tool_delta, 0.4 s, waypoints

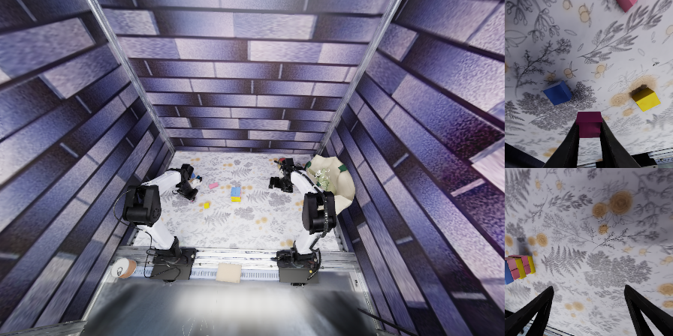R 164 794 480, -25 95 20, 96 27 -7, 93. L -356 844 437, -1 100 -1, 90 0 -44, 27. Camera 894, 1 78 63, 100 -2 0

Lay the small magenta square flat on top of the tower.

R500500500500500500501 L584633443500501470473
